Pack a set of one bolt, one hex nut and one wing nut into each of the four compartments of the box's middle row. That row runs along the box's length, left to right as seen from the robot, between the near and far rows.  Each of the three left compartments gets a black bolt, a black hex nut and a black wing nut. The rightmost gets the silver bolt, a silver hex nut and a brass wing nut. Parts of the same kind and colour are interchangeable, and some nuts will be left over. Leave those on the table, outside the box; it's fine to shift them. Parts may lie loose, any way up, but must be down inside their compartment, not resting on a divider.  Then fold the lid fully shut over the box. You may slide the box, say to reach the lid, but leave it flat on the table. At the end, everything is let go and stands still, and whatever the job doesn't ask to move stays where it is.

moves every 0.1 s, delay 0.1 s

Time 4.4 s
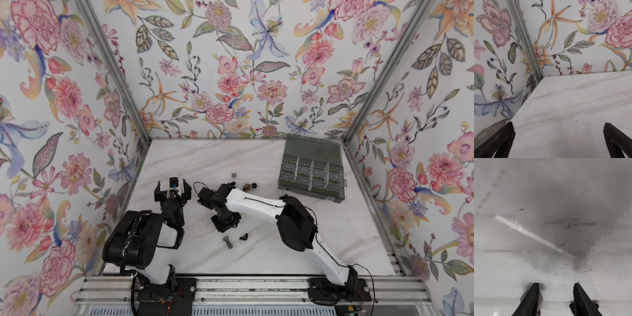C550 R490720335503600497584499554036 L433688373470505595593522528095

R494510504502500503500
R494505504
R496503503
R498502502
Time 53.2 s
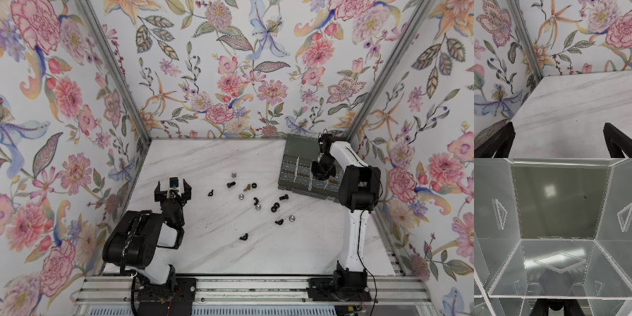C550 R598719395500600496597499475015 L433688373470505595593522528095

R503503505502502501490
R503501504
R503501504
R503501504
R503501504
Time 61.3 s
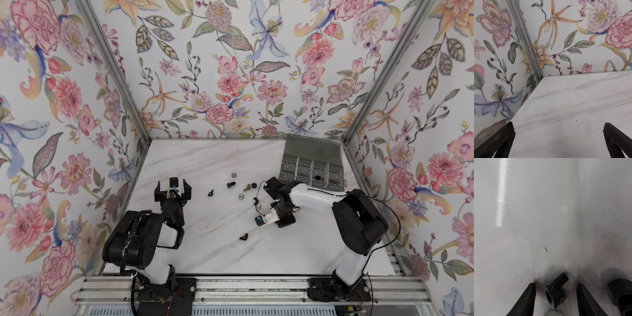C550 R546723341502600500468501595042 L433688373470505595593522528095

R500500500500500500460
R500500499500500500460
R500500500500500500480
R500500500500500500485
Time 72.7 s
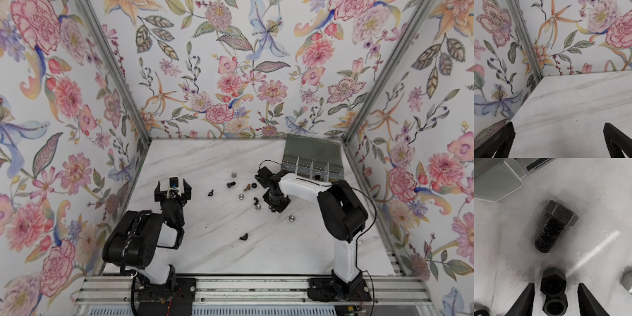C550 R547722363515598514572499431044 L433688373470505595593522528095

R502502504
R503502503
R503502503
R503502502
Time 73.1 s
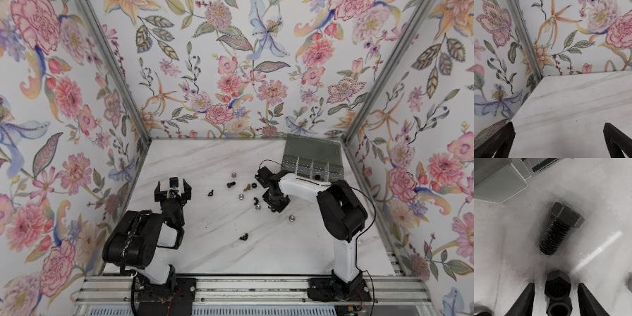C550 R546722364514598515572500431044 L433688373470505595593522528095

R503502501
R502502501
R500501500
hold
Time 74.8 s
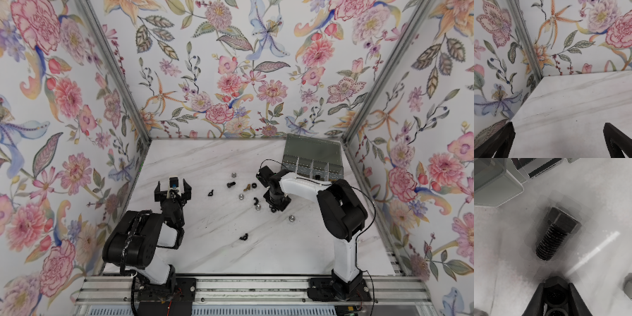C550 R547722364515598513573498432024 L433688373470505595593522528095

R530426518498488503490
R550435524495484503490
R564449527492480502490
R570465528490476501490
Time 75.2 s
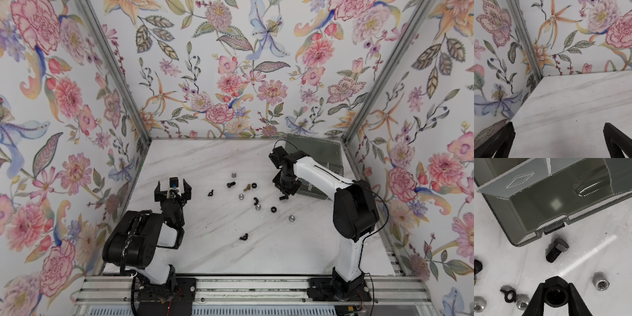C550 R557703373509599513578501437024 L433688373470505595593522528095

R571477530490473502490
R568490531488471502490
R566496531488471503490
R558500528490474503490
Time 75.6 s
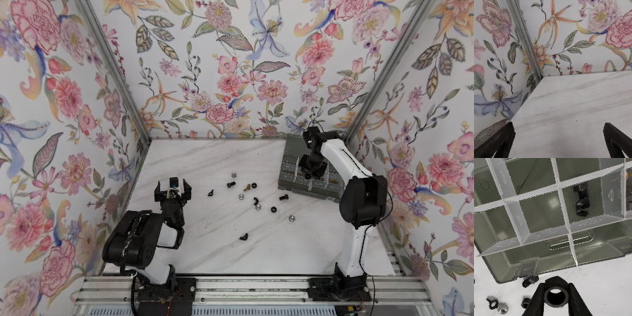C550 R583696387504600507587500451024 L433688373470505595593522528095

R551502523491477503490
R532510511492482502490
R517518503494487502490
R504525494495491502490
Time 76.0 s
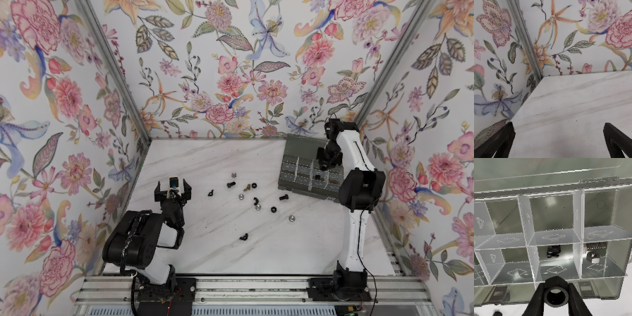C550 R601700398502600502594499466024 L433688373470505595593522528095

R498528496497494502490
R496529501501497501490
R495525506504498501490
R496517508506499500490
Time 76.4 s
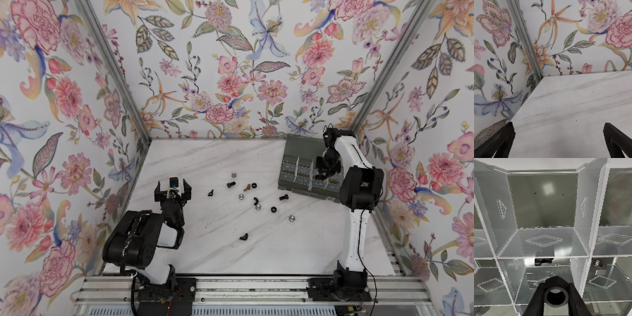C550 R601712393500600493596498471024 L433688373470505595593522528095

R497507511508499500490
R497496512508499500490
R498489511507499500490
R498489510506499500490
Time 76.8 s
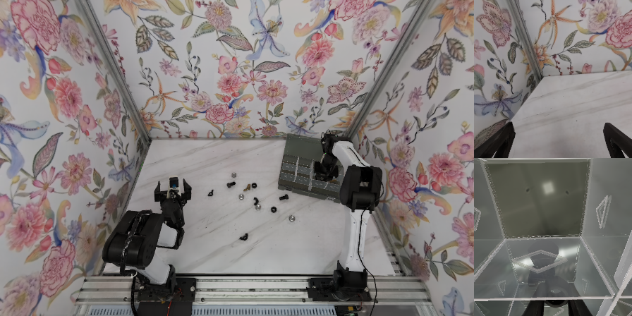C550 R601718393500600493596498472024 L433688373470505595593522528095

R498489509506499500490
R497489509506499500490
R497489509506499500490
R498490508505499500490
R497491504503499501490
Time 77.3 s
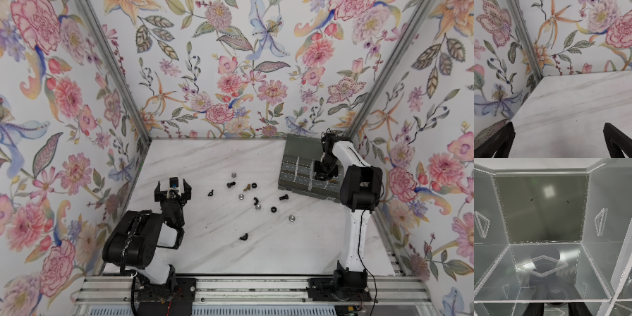C550 R601718395501600497596498472024 L433688373470505595593522528095

R497492500
R497494499
R498496499
R499498498
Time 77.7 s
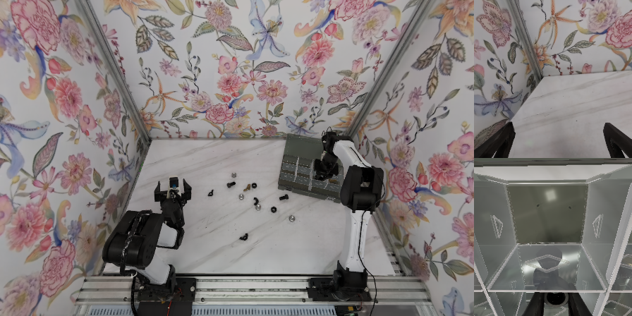C550 R601716396500600499596500472024 L433688373470505595593522528095

R499500498
hold
hold
hold
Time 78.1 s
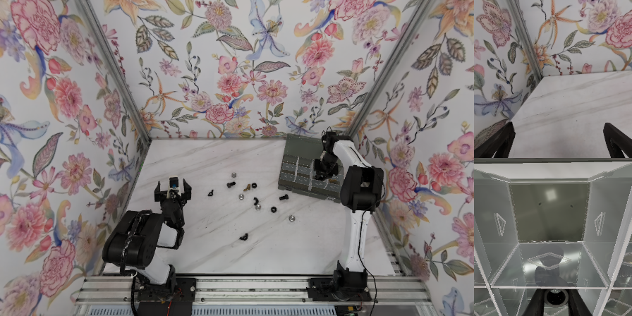C550 R601716396500600499596500473024 L433688373470505595593522528095

hold
hold
hold
hold
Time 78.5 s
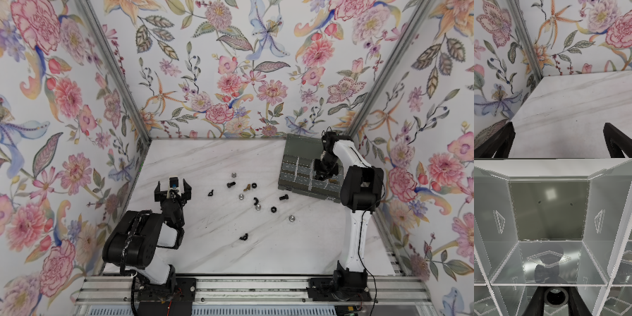C550 R601716396500600499596500473024 L433688373470505595593522528095

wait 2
R501501500500501500514
R500501500500500500509
R500501500500500500507
hold
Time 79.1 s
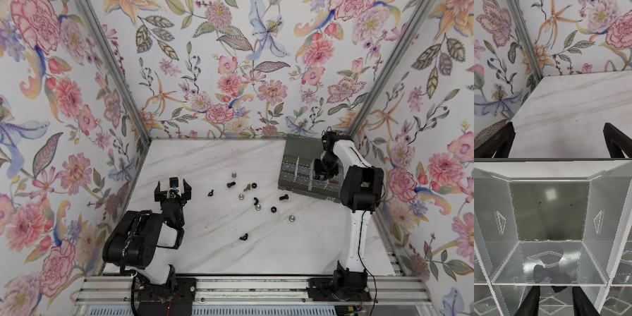C550 R601716396500600499596500473033 L433688373470505595593522528095

hold
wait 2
R500495500
R500489500
R500472499
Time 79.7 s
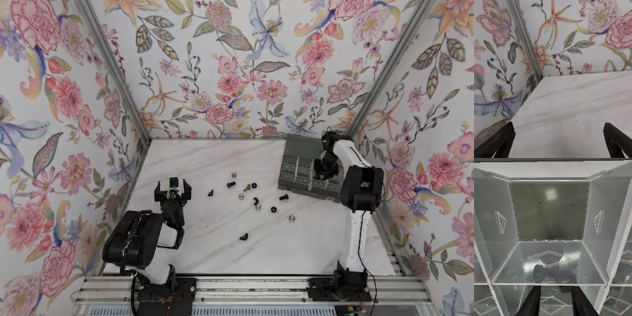C550 R601715396500600499596500473032 L433688373470505595593522528095

R499458498500501499500
R491453492501506498500
R482456484501511497500
R464468471502521495500
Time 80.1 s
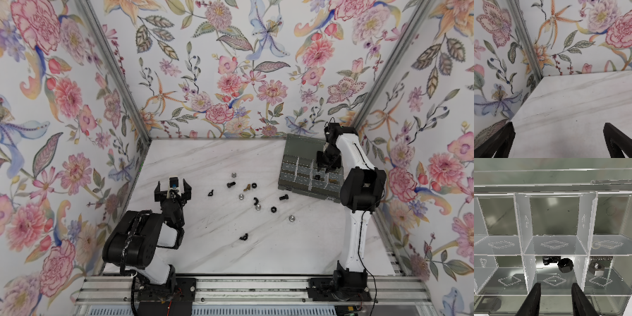C550 R599703398500600504596501471032 L433688373470505595593522528095

R451475467507530493500
R440486463511539490500
R437493470516545489500
R438500475519549488500
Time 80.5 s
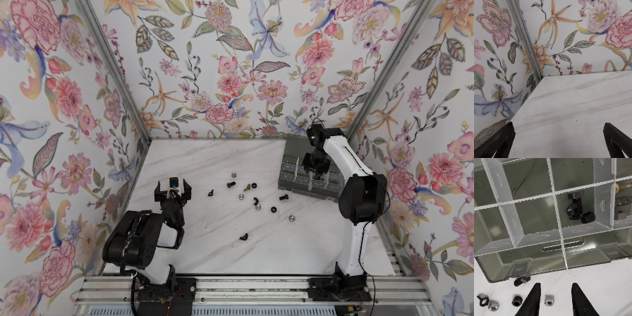C550 R580694385507600506588497452032 L433688373470505595593522528095

R441504476520552487500
R450514479520552487500
R458521479520551487500
R477537485516545488500
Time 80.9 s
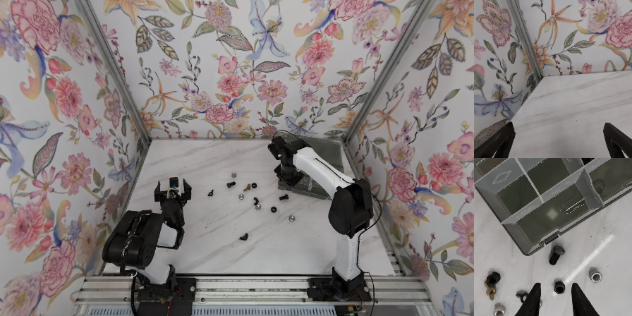C550 R555694375521596517563500422032 L433688373470505595593522528095

R491551489511538488500
R506547496508528489500
R510536502507518491500
R510521505506511493500
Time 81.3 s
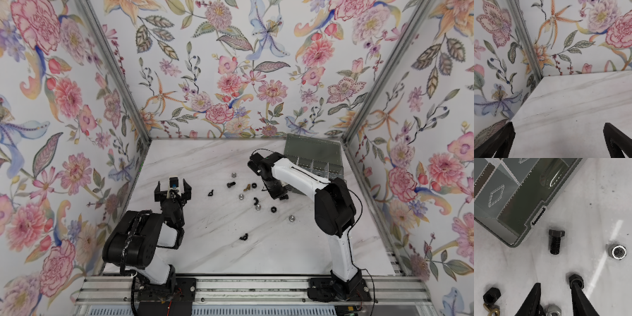C550 R548706369533593516536503407032 L433688373470505595593522528095

R510513505504506494500
R510511504502504494500
R510511502501503493500
R511511501501502493500
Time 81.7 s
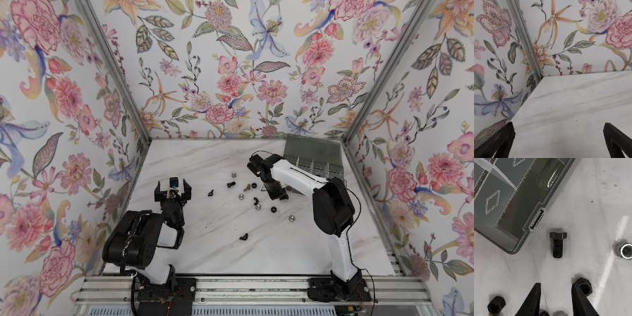C550 R548707370534592518530507405032 L433688373470505595593522528095

R511511501500502493500
R509510500500501494500
R506506501500501496500
R504502500
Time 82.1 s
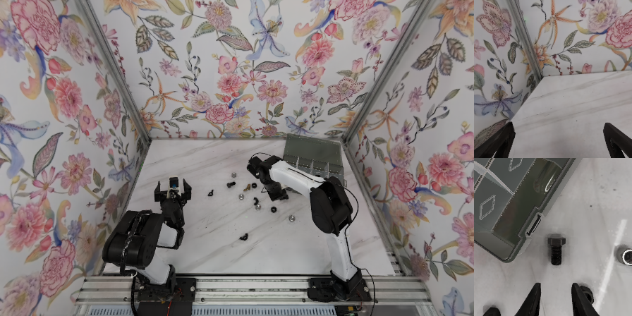C550 R550709371538591517529506405032 L433688373470505595593522528095

R502500500
hold
hold
hold
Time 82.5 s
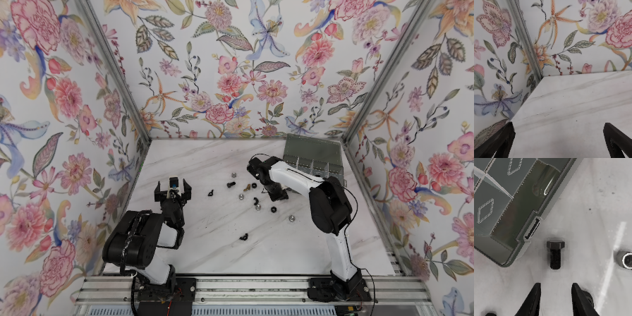C550 R551710371540590518529506404032 L433688373470505595593522528095

hold
R501504501
R503508502
R507518504
R510527507
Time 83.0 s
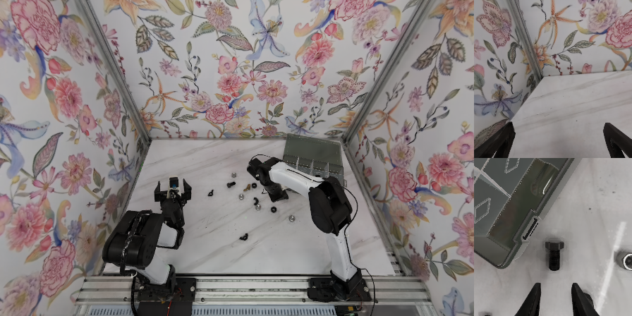C550 R551711370540590518529506404032 L433688373470505595593522528095

R512528509
R510526511
R506518510
R503513509
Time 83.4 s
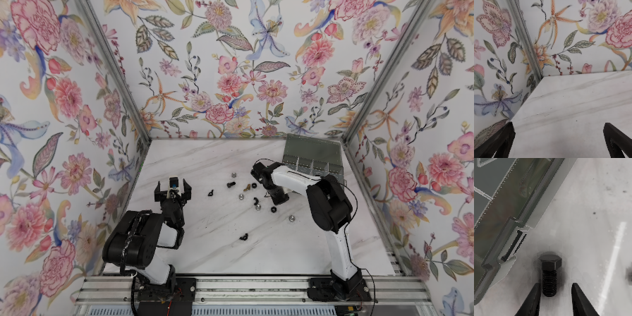C550 R555720371541590516527505404032 L433688373470505595593522528095

R501507507
R501504505
R501503503
R502503502
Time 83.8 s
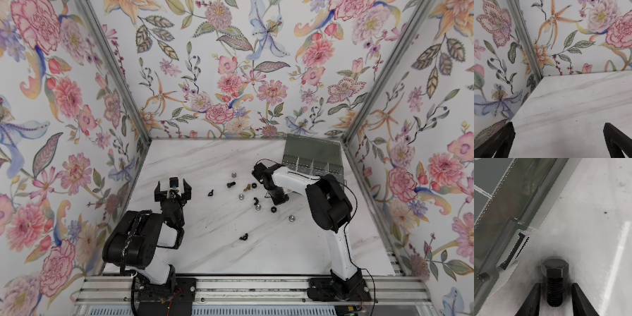C550 R555722372539590518528507404032 L433688373470505595593522528095

R502502502
R502502502
R502502501
hold
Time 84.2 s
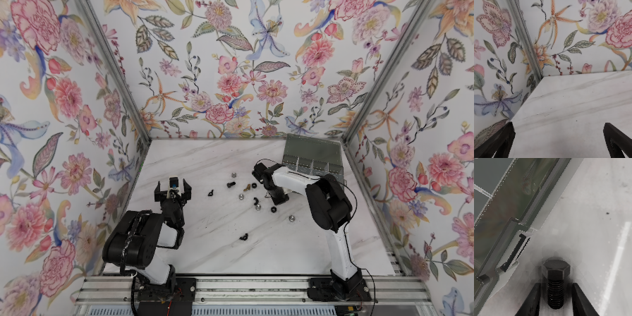C550 R556722373539590518529506404032 L433688373470505595593522528095

hold
hold
hold
R500500500500500500468
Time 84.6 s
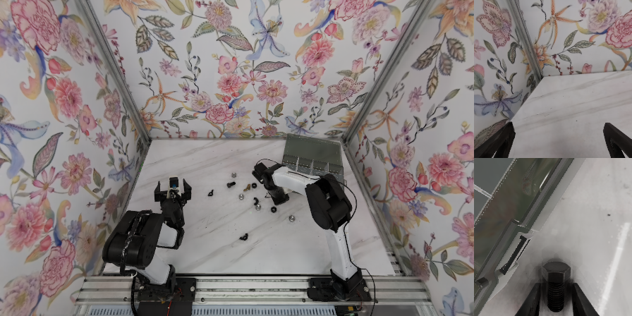C550 R556722373540590518529506405032 L433688373470505595593522528095

R500500500500500500468
R500500500500500500486
R500500500500500500486
R500500500500500500486
R500494500
R500487500
R500470500
R500452500
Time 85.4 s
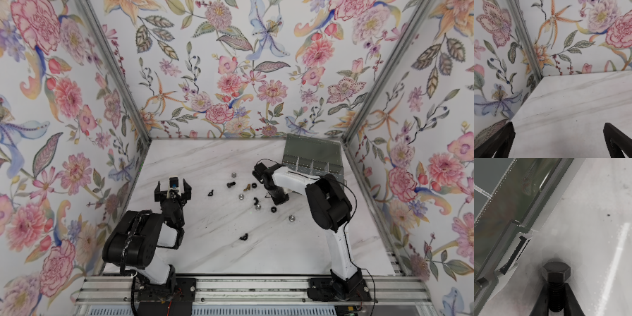C550 R556722373540590517529505405015 L433688373470505595593522528095

R500430501
R502413498
R508412499500506506490
R515419499499511510490
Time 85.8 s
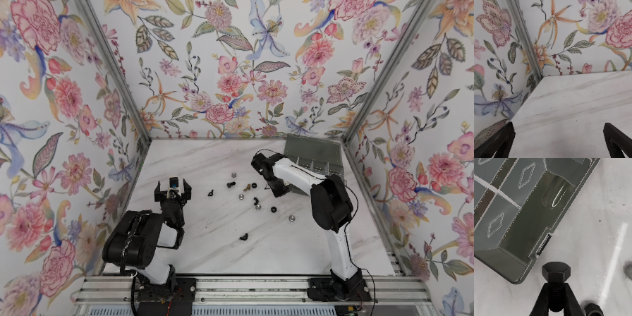C550 R554706376539590519529507405015 L433688373470505595593522528095

R526444504497516513490
R532465507495518515490
R538486519495521520490
R541501531496524525490
